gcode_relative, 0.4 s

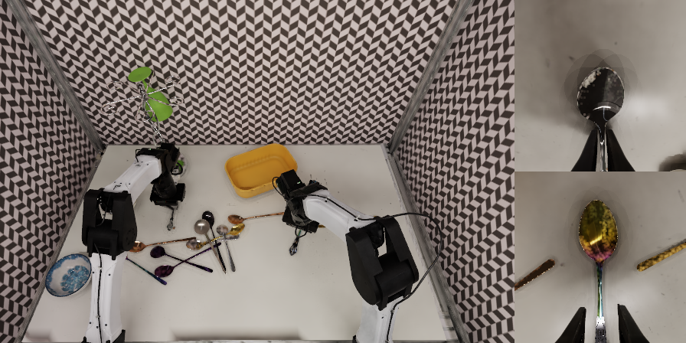R 375 -181 50, 29 -15 -95, -40 -92 3, 31. L 458 240 13, -2 -1 -100, 0 -100 1, 8. Camera -88 -41 889, 62 0 -78, 0 -100 0

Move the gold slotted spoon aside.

T1 G91 G1 X0.0 Y0.0 Z0.0 A0.1 B0.0 C-0.1 S32.4
T2 G91 G1 X0.7 Y1.0 Z0.0 A0.4 B-0.1 C0.0 S27.8
